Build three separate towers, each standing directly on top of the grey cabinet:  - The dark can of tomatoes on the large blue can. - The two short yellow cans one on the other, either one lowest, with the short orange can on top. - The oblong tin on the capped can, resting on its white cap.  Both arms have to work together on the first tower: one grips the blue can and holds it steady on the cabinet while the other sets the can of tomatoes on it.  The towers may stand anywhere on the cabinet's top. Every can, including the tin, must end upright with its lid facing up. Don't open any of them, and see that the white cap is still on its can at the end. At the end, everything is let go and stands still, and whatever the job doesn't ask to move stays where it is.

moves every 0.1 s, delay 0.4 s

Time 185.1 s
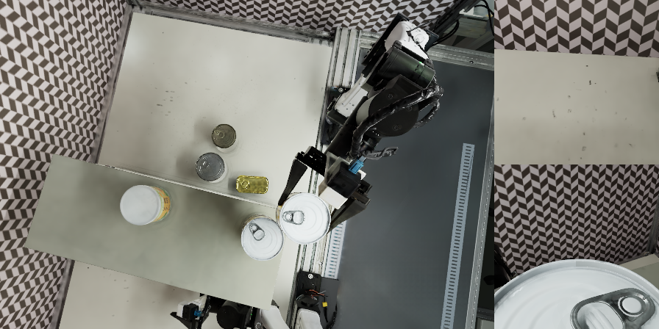C585 R517627237443521420418500558074 L445732178402516510510501599095

R487492491496502503490
R489495492497501503490
R491499493498501502490
R490503492
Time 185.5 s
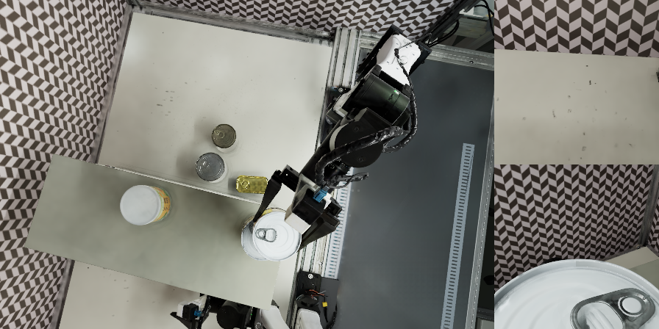C585 R507631230440524423421500561074 L445732178402516510510501599095

R491508492
R493513492
R494512494
R497508497
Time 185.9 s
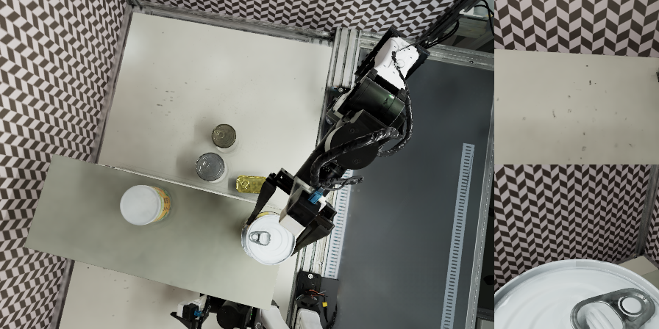C585 R506629230439521423422500562074 L445732178402516510510501599095

R499501500
R501499502498500502490
R501498502
R501498502
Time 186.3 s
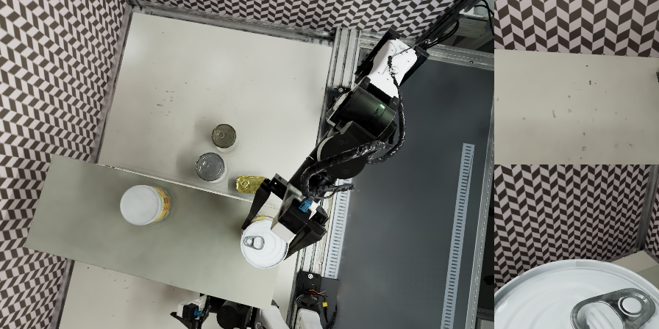C585 R504634227439523424422500562074 L445732178402516510510501599095

R501498502
R501498501
R501498501
R501498501
